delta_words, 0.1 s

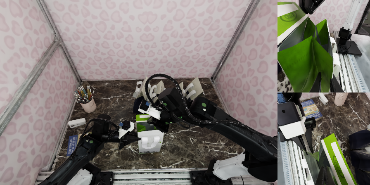R 39 570 299, -62 76 21, 29 -2 96, 0. L -17 661 263, 97 26 5, 8 -11 -99, 17. Camera 879, -2 77 63, 100 2 0

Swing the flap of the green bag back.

R right 2 down 4 near 11 tipnear 2 ccw 6 tipright 1 L right 0 close 1
